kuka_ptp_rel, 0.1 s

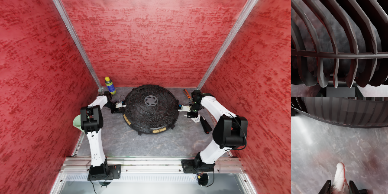R joints -6 102 81 -67 -3 -73, 328 -332 102, 2 3 -100, 92 -39 0, 21. L joints 4 134 104 -58 30 85, 456 252 16, 5 -49 -87, -99 -13 2, 27. Camera -25 52 797, 63 -4 -77, -6 -100 1

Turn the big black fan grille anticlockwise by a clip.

R: PTP_REL {A1 -0.03, A2 0.01, A3 0.05, A4 0.02, A5 0.00, A6 -0.09}
R: GRIP(0.0)
L: GRIP(9.2)
